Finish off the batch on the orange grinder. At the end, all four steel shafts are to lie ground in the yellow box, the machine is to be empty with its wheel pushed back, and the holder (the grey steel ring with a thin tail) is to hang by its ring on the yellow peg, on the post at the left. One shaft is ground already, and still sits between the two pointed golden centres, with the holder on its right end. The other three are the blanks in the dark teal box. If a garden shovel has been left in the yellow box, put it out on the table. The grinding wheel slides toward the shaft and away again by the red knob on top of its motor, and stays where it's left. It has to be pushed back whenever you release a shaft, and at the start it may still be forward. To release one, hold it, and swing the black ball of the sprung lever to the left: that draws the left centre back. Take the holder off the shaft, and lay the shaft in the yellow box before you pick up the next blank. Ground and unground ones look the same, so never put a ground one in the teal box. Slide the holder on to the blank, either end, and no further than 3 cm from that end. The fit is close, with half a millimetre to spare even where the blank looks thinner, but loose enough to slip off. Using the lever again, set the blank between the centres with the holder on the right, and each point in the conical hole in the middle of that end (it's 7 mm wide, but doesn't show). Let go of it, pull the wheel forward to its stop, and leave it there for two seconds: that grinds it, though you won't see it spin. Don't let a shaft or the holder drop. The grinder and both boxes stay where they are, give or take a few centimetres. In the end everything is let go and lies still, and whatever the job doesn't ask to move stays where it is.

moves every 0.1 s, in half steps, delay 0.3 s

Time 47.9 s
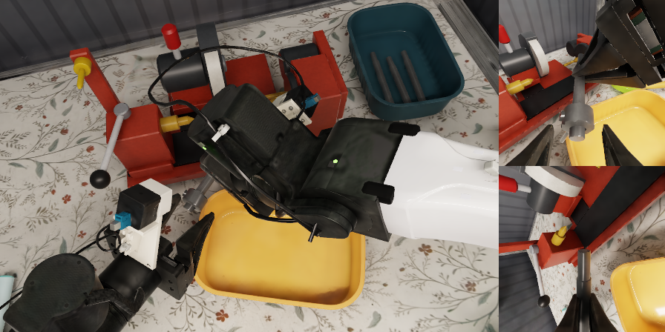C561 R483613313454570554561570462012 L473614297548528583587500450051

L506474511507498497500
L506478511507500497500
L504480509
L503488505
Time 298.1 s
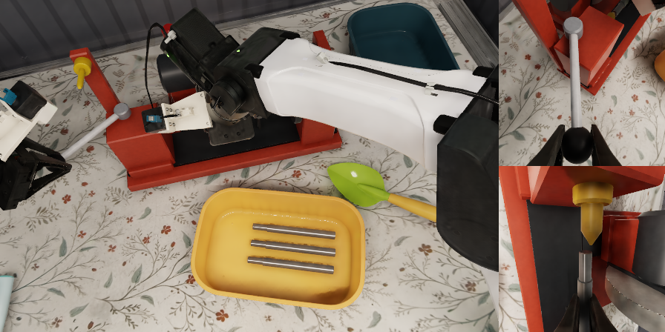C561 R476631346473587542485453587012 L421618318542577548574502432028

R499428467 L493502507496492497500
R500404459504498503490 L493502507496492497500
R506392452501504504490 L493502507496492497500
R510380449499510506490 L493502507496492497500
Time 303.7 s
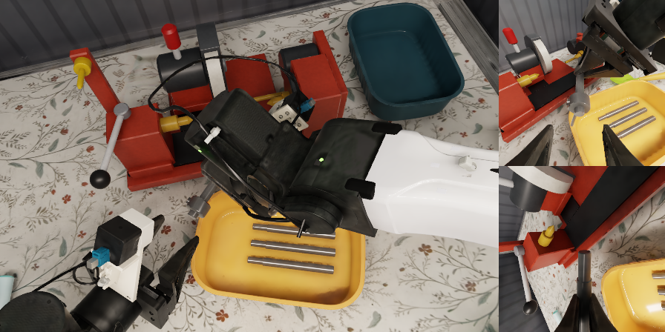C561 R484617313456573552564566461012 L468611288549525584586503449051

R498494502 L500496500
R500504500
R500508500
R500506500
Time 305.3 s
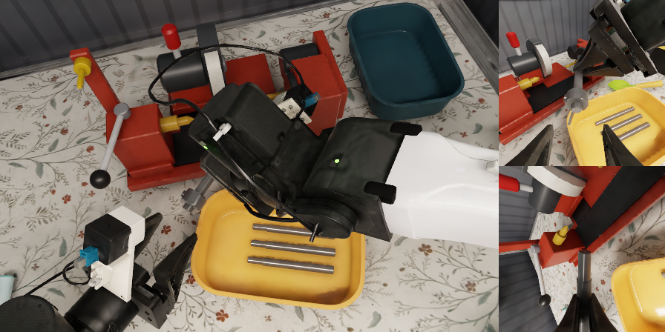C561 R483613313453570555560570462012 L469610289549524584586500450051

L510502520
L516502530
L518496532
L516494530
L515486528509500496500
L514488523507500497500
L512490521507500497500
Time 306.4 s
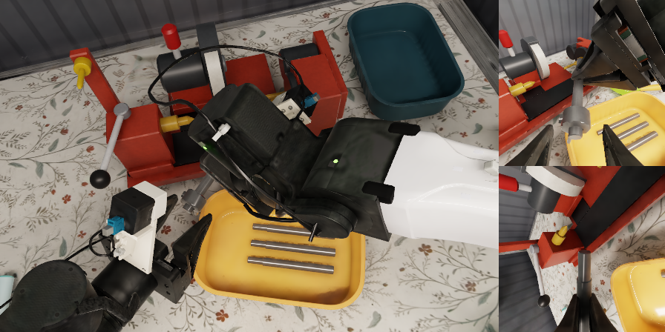C561 R483613313453570554561570462012 L473611296549525584586500450051

L504494509
L503496505
L504498503
L501500504
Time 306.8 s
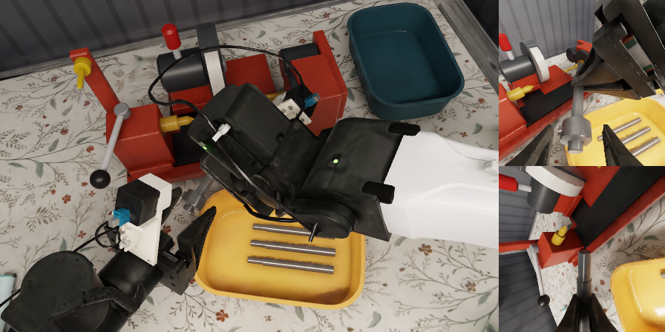C561 R483613313454570554561570462012 L474611298549524584586500450051

hold
L502500502500500500464
L500500500500500500464
L500500500500500500481
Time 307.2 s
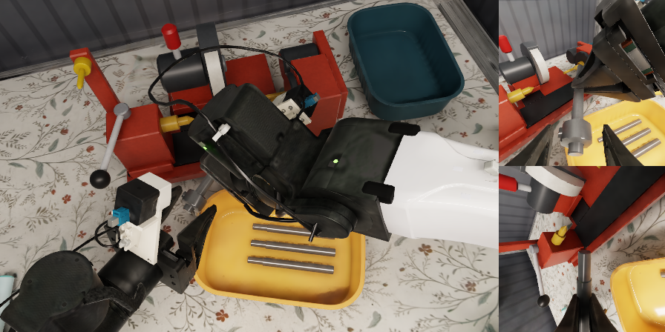C561 R483613313454570554561570462012 L474611298549524584586500450051

L502500500500502500488
L502500500500502500488
L502498500500500500488
hold
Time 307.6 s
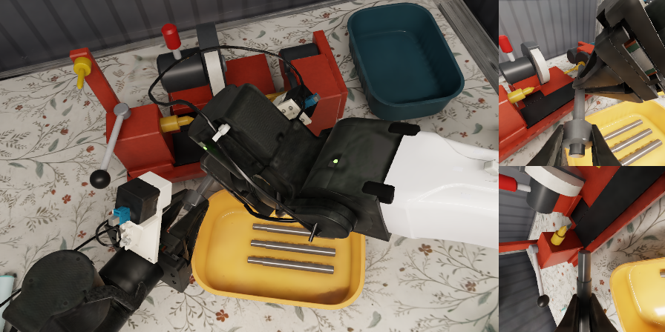C561 R483613313454570554561570462012 L474611298549524584587500450028

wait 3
L497498495
L494500491
L489500483
L485500474
L480502467
L481504465
L485504472
L488504477
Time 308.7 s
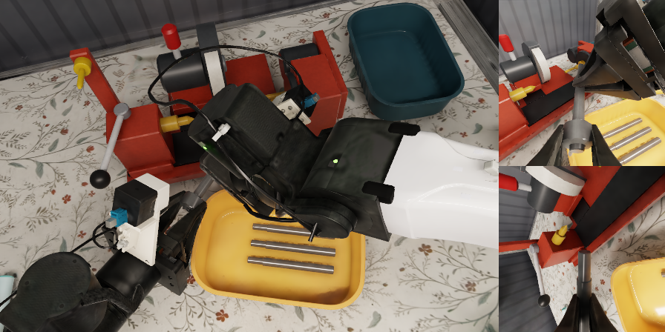C561 R483613313453570554561570462012 L472610296548524584587500451028

L488504477
L489504475
L490504478
L490506480
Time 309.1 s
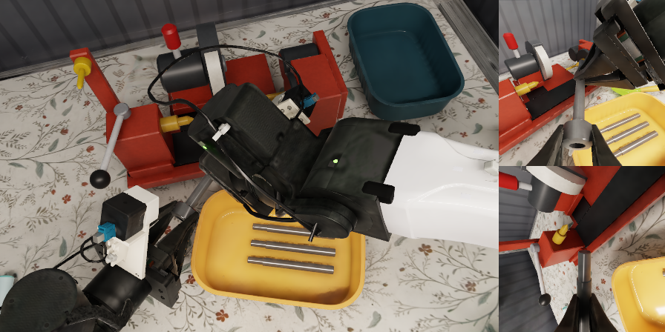C561 R483613313453570554560570462012 L470610293548524585587500451028

L490510480
L492518480
L495520483
L497522487
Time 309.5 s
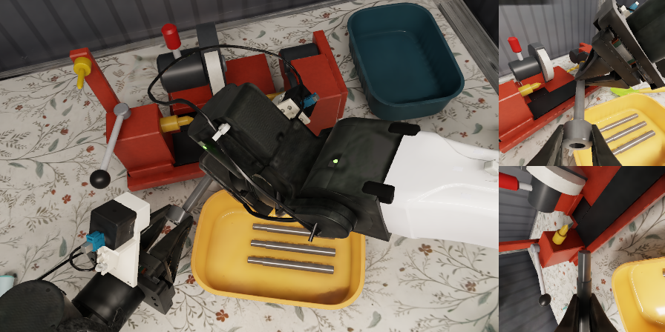C561 R483613313453570554560570462012 L469608291548522585587500451028

L496522489
L496522489
L498522487
L500516490
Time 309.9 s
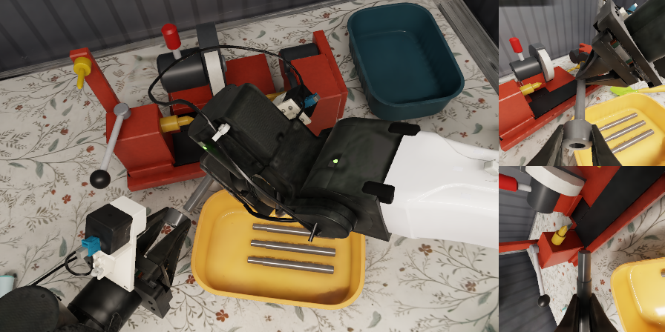C561 R483613313454570554561570462012 L469608291548522585587500451028

L499506494
hold
hold
hold
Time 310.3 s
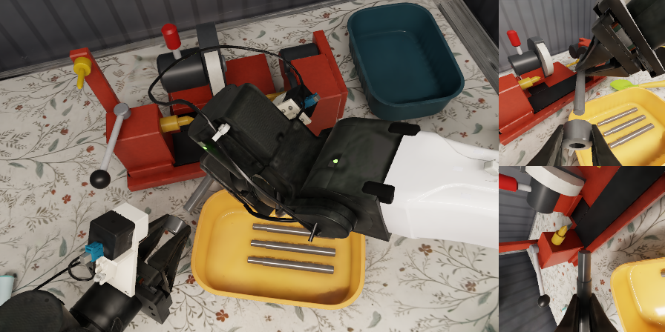C561 R483613313454570554561570462012 L468611290548524585587500451028

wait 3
L492500500498496500490
L484500501498492502490
R501502496498496500490 L462500498493482503490
R501504494498490498490 L439500498489472504490
R505512485495476493490 L420500494485462505490
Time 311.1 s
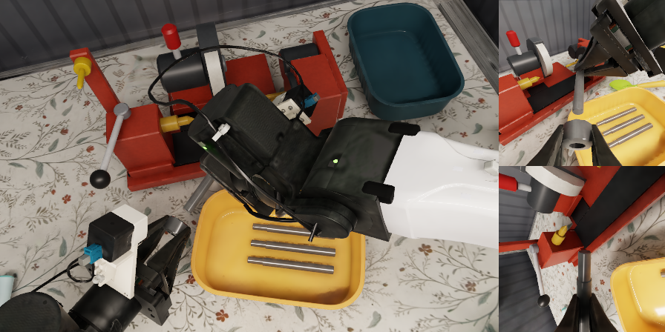C561 R483613313454570554561570462012 L468611289548524584587500450028

R507518475494462491490 L412502490480456506490
R511524467491452486490 L413500486478454508490
R516526462491446484490 L413494484478454506490
R515524454491442484490 L427494487483460505490
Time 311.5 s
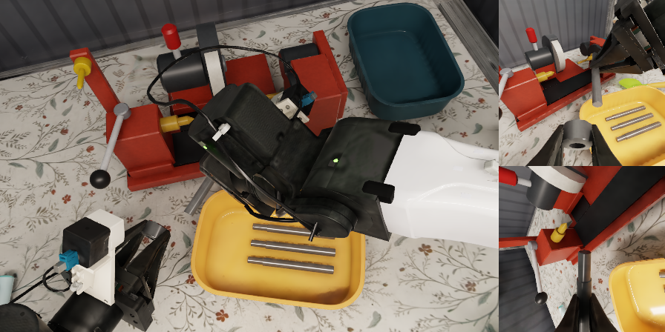C561 R483615312451572549567567468012 L458610287535529589593500464028

R516522450491440484490 L441498490485466505490
R517522448491440484490 L460500496489476504490
R519522449493440484490 L473494501494484501490
R518522451493438484490 L483488503498488500490
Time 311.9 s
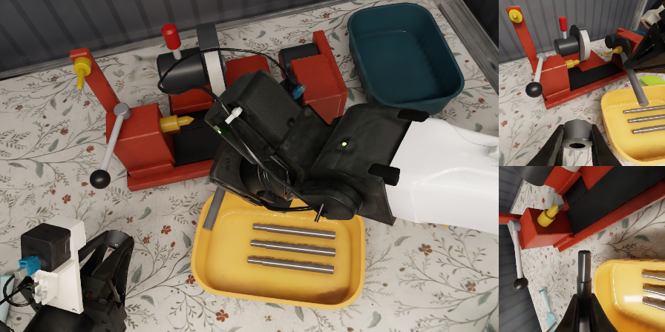C561 R485618310448577536578560482012 L450609284521534592597500478028

R516520452495438485490 L489482504500492498490
R514520452495438485490 L491478506503492496490
R512520453497438483490 L491476506503492496490
R511522455497440483490 L493476507505494497490
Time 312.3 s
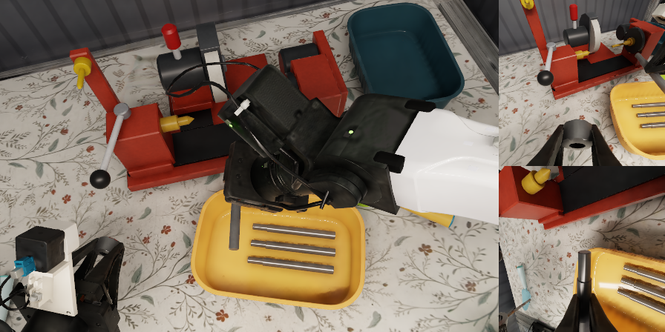C561 R489622304449584520586551506012 L448611284516539591598502481028

R513524456497440483490 L495488505
R517524457499440484490 L498498502
R517524457499440485490
R517524455501440486490
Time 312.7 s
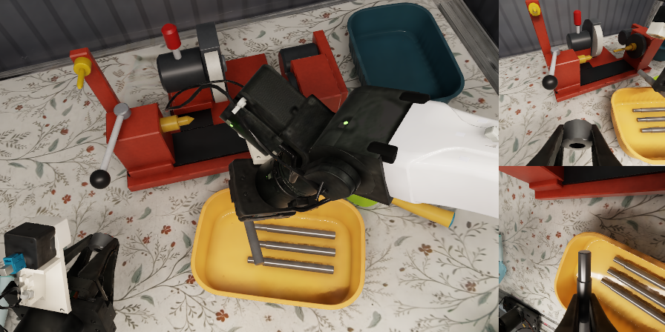C561 R490625300454588509585542531012 L447608284515537592599501484028

R515524454501440486490
R515522454501440486490
R514522452501442486490
R514522450503440486490
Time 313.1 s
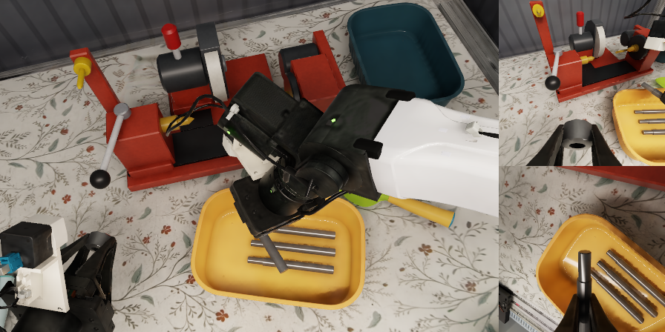C561 R493628297460591502579534552012 L447608284514537592599501485028

R515524448505440487490
R518524453507440487490
R522528453507442487490
R526534454507442485490
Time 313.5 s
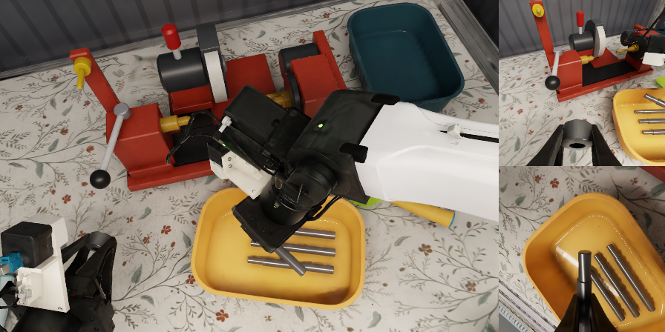C561 R494631293466594497561524575012 L447608284514537592599501485028

R530538453507444485490
R532544451507444485490
R532544453507446485490
R526552460504456489490
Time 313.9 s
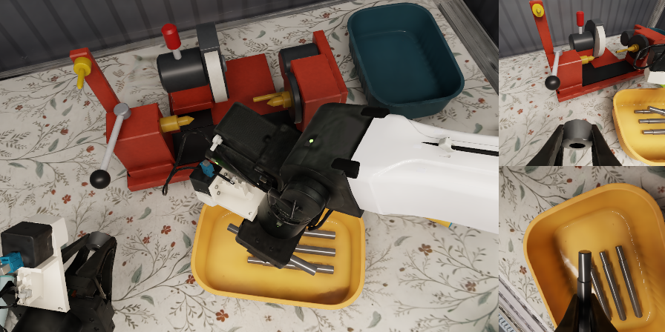C561 R495633289472596496539515591012 L447608284514537592599501485028

R519560469503468495490
R515548477499480496490
R510548480496488497490
R504546482494492499490
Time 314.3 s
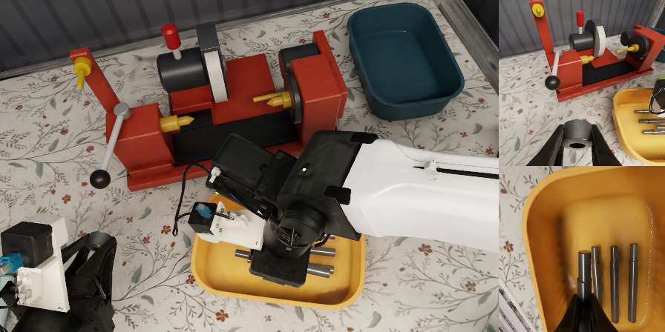C561 R497640286477597496520509598012 L447608284514537592599501485028

R506550481492496498490
R510550480491496496490
R510536480493498496490
R508530479493498496490
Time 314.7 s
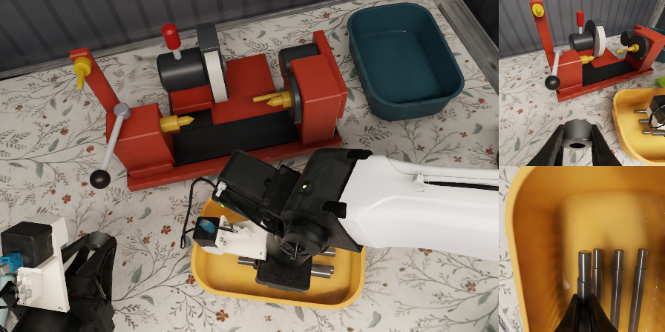C561 R497645286477597497517507598012 L447608284514537592599501485028

R510530480493498496490
R513534478491498496490
R515538477489498494490
R515532477489498494490
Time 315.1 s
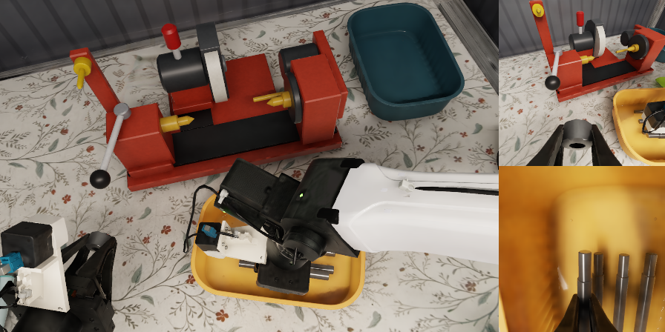C561 R496647286476597498517506598012 L447608284514537592599501485028

R515528477489498494490
R515524477491498496490
R515522477489498494490
R517522475489498494490
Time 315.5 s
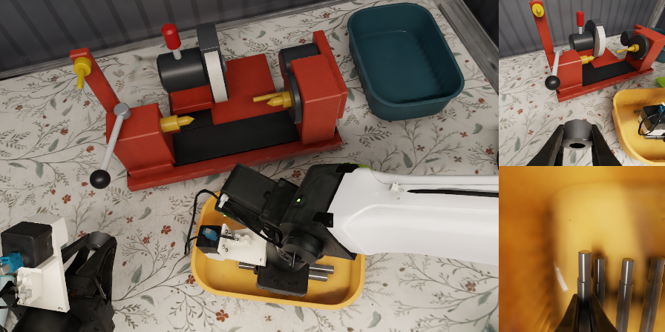C561 R496650286476597498517506598012 L447608284514537592599501485028

R517518477489498494490
R515516477489498494490
R515516477489498494490
R517516477489498494490
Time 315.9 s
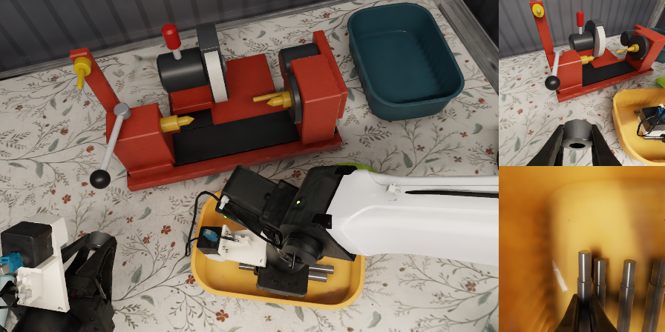C561 R496651286476597498517506598012 L447608284514537592599501485028

R515514477491500496490
R513510478491500496490
R508506483492500498490
R500500492
hold
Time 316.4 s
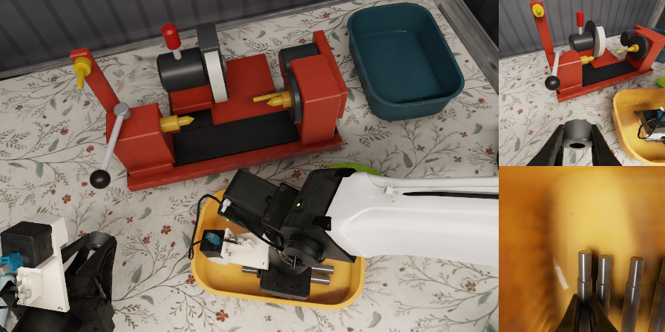C561 R498653285478597495516508598012 L447608284514537592599501485028

hold
hold
hold
hold
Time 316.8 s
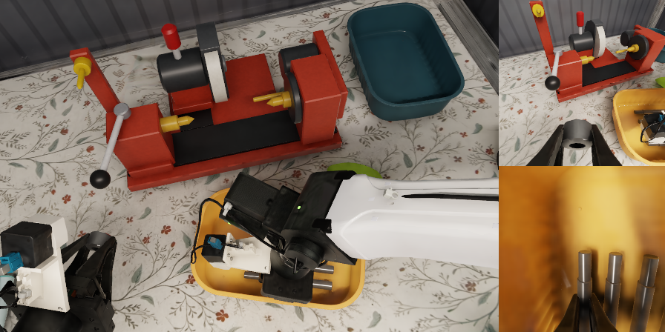C561 R498653283478597493516510598012 L447608284514537592599501485028

R502500500500500498506
hold
hold
hold
R497498504
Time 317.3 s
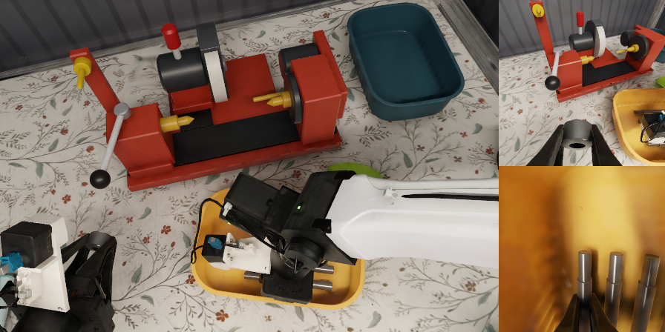C561 R498653283478597493516511598012 L447608284514537592599501485028

R497498504502500500514
R497496504502500502508
R497488504502500502505
R497478504
R497448504504504503500 L496494509498498500490
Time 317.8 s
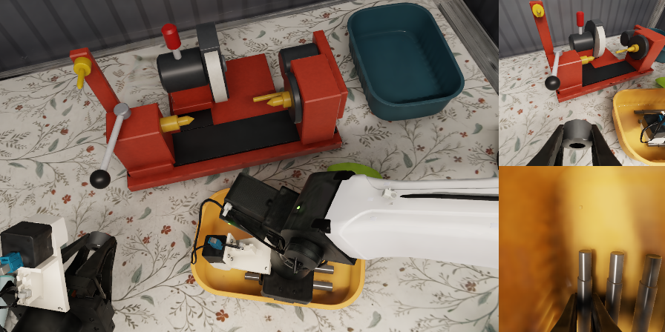C561 R498653283478597493516511598022 L447608284514537592599501485028

R495420503504508503500 L496486520498496500490
R497428504505508503500 L496484518
R503406505507516504500 L494452538504492499490
R517394506508524502500 L490426559507486497490
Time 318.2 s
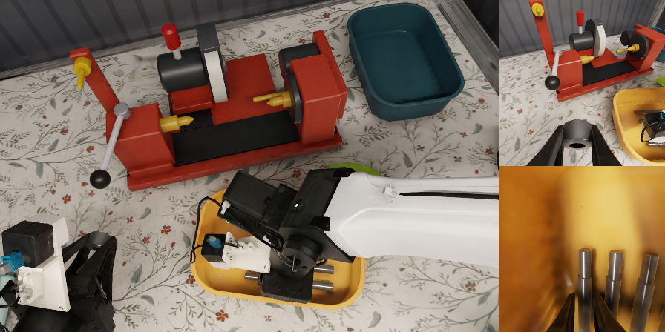C561 R498648283478597493517511598021 L446610286512540591599502486028

R545384519510530502508 L485408583507480497490
R567384534514536503508 L483412594507478497490
R587414542512534500513 L480432586507480497490
R594440548509532496509 L477448575507480497490
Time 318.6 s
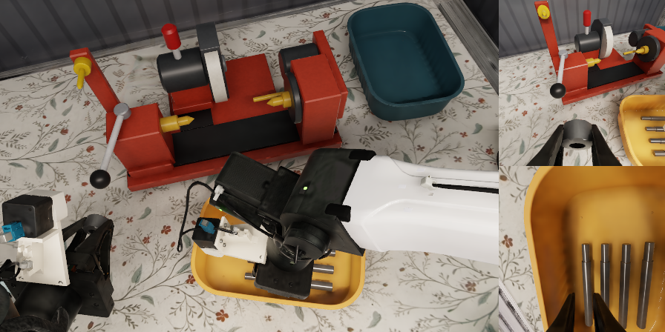C561 R498635284475597497524509597025 L445603293507541591600502491028

R592456547509528496505 L478454569507482497490
R571472533507520497500 L483462552507484497490
R569470530507518497509 L483464554507484497490
R569472530507516497509 L483468554507484497490
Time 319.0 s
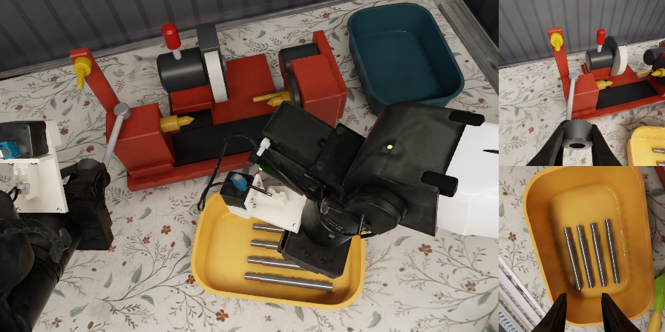C561 R511622291474596506541506591037 L443597308499542591600502501028

R571474531507514497505 L480468557505484497490
R564474527508512500500 L482470549505484497490
R549476520508506500500 L483472542507484497490
R538482516506504499500 L485476536507484497490
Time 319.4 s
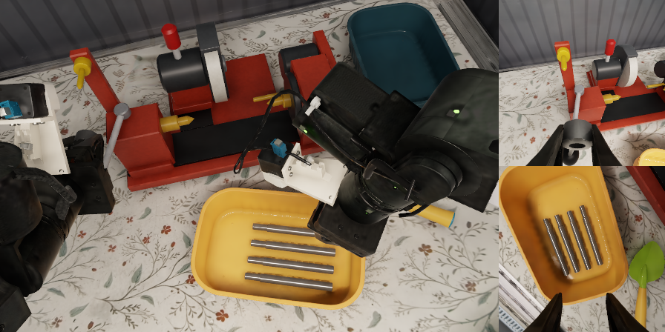C561 R520618296474596510551505586046 L441596316493542590600502506028

R528486512506502499500 L485480534504486499490
R524486511506502499500 L484482529504486499490
R520484510508500502500 L485480525504488499490
R518484510508500502500 L488480520504488499490
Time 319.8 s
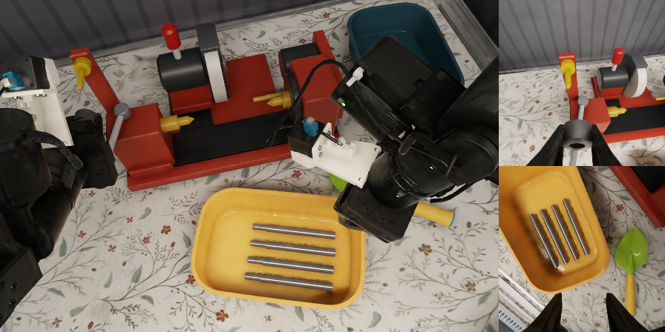C561 R525616298475596512554504584046 L440595321489542590599502511028

R514484509508500502500 L488480520504488499490
R511488506506500501500 L487482522504488499490
R509488506506500501500 L488484520504490499490
R507488507508500502500 L489486514504490499490
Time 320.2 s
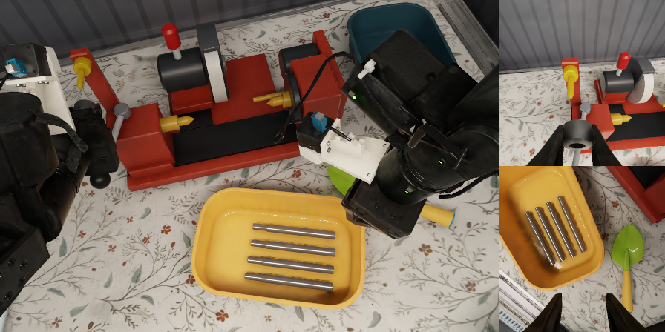C561 R527616298476596512555503584046 L440595324487542590599502514028

R507488507508500502500 L490484510504492499490
R507488507506500501500 L491480506504494499490
R505492507 L493480507504494499490
R503496505 L493482507504494499490
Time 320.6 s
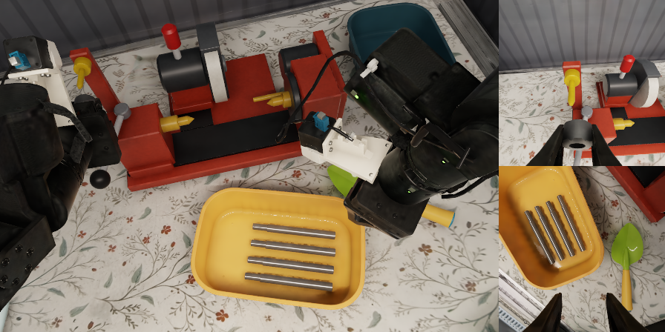C561 R527615299475596513555503584046 L439595326485542589599502516028

L493484505504494499490
L493488505
L496494501
L498496502
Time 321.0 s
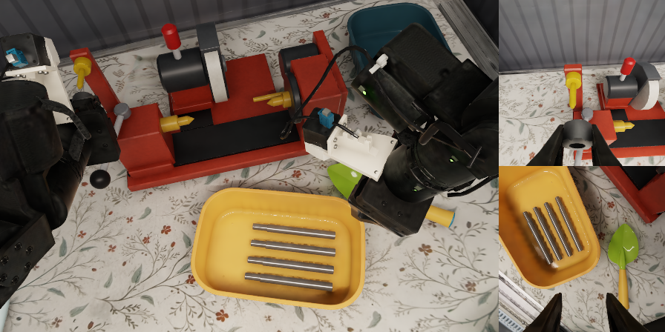C561 R528614299475596515555501584046 L439594326483541590598501518028

hold
hold
hold
hold
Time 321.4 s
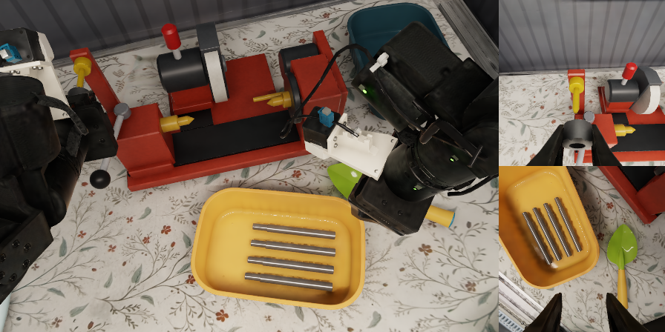C561 R528614299475596515555501584046 L438593327482540590598501519028

L497502504
L494504509
L496502509
L498500512
L499498514
L500496512
L502498509
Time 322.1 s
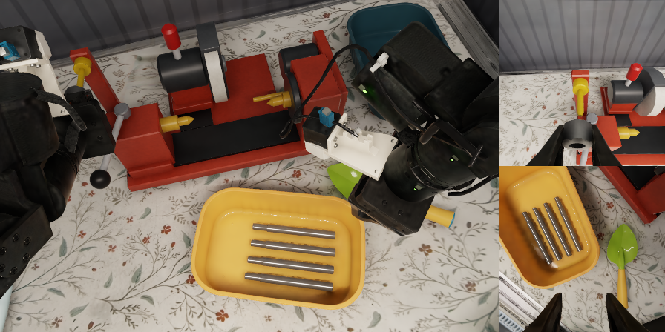C561 R528614299475596515555501584046 L437593328481541589598501520028

L507498504502506500490
L509496504502506500490
L509496504502506500490
L508498502500506500490
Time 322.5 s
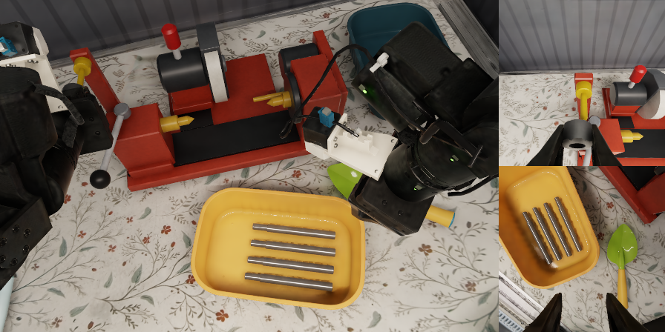C561 R528614299475596515555501584046 L436593329480541589598501521028

L508498502
L506498501
hold
hold
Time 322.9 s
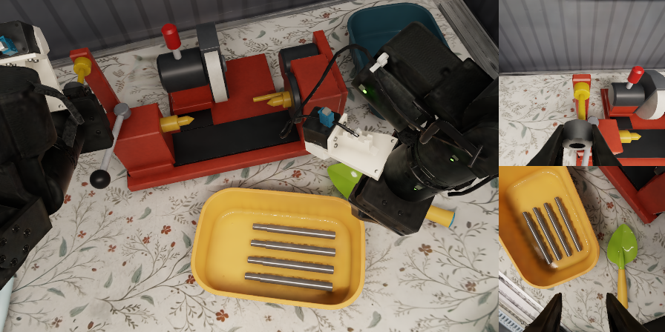C561 R528614299475596515555501584046 L436593329482540590598501520028

L500500502
L499502506
L498502508
L496504511
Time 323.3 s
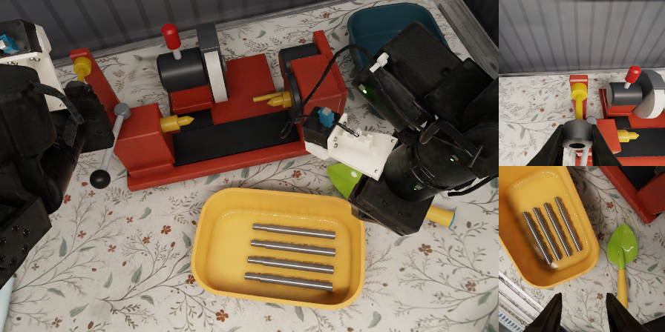C561 R528614299475596515555501584046 L437593329483540590598501519028

L496502509
L496500509
L498498508
L499498504
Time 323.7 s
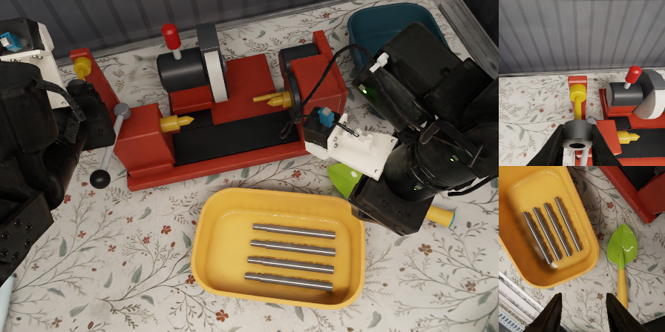C561 R528614299475596515555501584046 L437594331483541590598501519028

hold
hold
hold
L496502507
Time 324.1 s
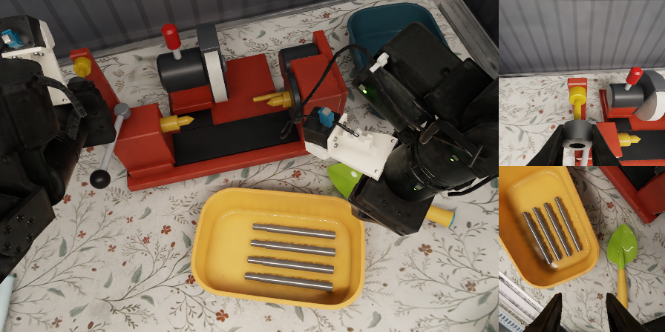C561 R528614299475596515555501584046 L437594332483541590598501518028

L495504513
L494508521
L496508522
L496504520
L496502518
L498500512
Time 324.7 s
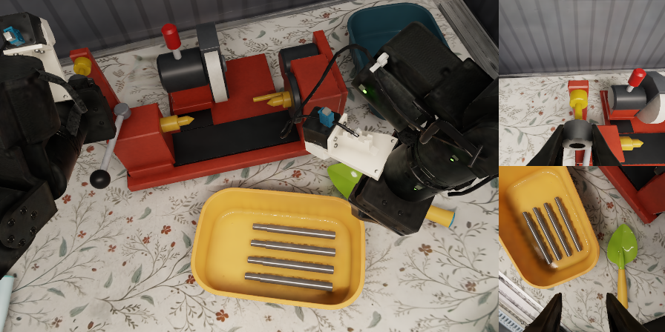C561 R528614299475596515555501584046 L436595335482541589598501519028

L497502514
L497504514
L497504514
L498502508
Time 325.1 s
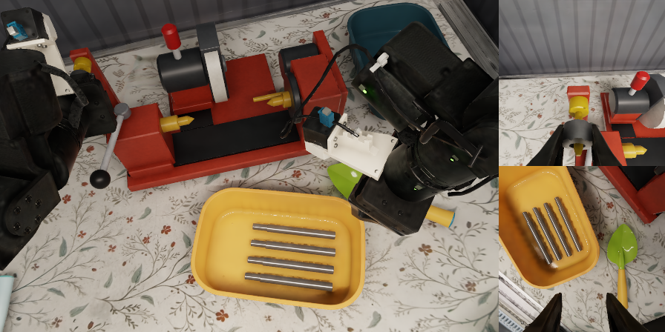C561 R528614299475596515555501584046 L436596337482541590598501519028

L499502504
hold
hold
L500502502500500500505
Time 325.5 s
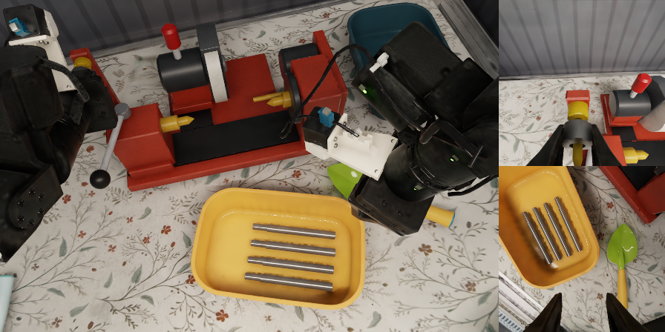C561 R528614299475596515555501584046 L435596338482540590598501519028

hold
L500502500500500500514
L500504500500500500512
L500504492500500500515
L501508484498500502507
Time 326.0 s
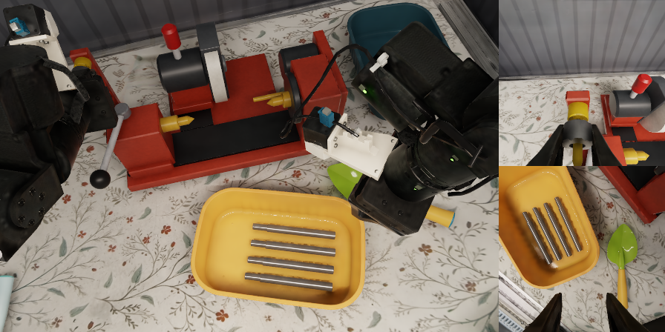C561 R528614299475596515555501584046 L435596338482540590598501519032

L506506462496500501505
L508502442
L503496417
L500494402
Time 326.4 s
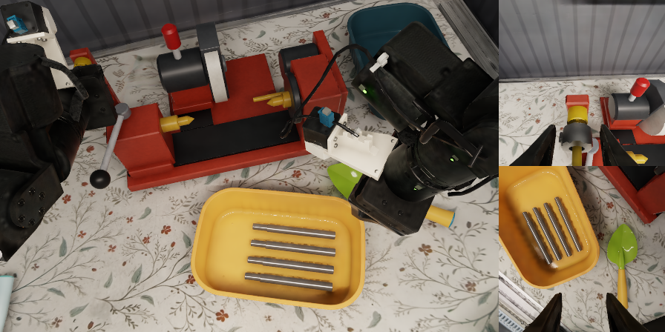C561 R528614299475596515555501584046 L435595339483539591598500519047

L496504422494498501500
L488514428491496502500
L487526434489496502500
L485532432487496502500
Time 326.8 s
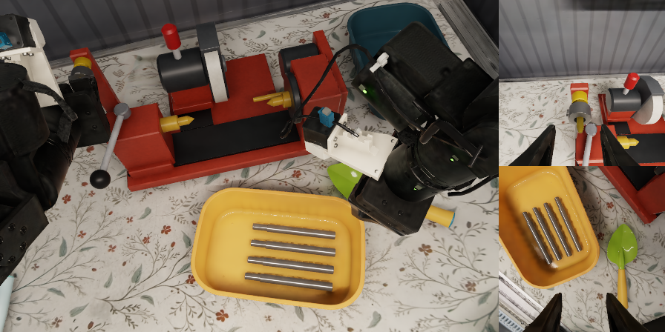C561 R528614299475596515555501584046 L436589327484535592598499518047

L487526436487498502500
L489522445489498502500
L491528455489498502500
L492534460487498502500
